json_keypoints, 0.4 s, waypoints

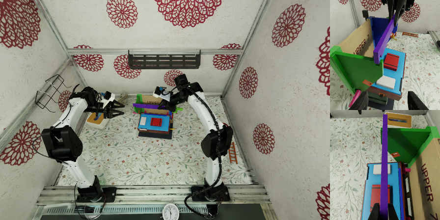R 382 -38 293, 10 77 -63, 99 -11 2, 8. L 373 179 282, 11 -95 -29, -99 -12 0, 47. Camera -130 -64 879, 64 0 -77, -1 -100 0
{"right": {"points": [370.4, -130.2, 368.6, 368.3, -36.2, 292.7, 395.8, -39.3, 293.2]}, "left": {"points": [359.9, 292.7, 316.6, 340.1, 174.8, 281.8, 406.7, 182.6, 282.0]}}

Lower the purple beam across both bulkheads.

{"right": {"points": [371.2, -126.7, 365.1, 373.4, -33.5, 288.9, 393.3, -35.9, 289.1]}, "left": {"points": [359.9, 292.7, 316.6, 340.2, 174.7, 281.9, 406.6, 182.5, 282.1]}}
